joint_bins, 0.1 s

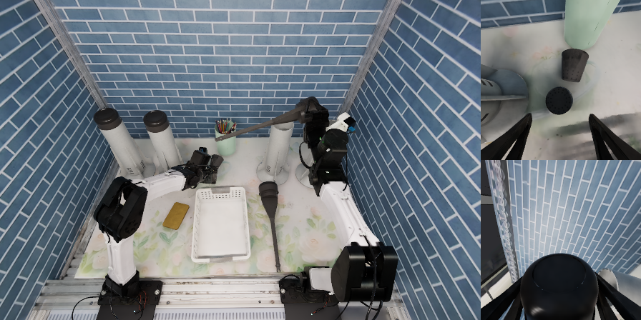R joints 0 76 64 23 -4 76, 448 -299 434, 98 6 20, 21 -24 -95, 86. L joints -29 114 76 -13 -14 -17, 461 90 73, 65 -9 -76, -14 -99 -1, 85. Camera -128 -57 881, 64 -2 -77, -1 -100 1

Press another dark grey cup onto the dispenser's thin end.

128 128 128 128 128 128 125 128 131 129 129 128 128 237
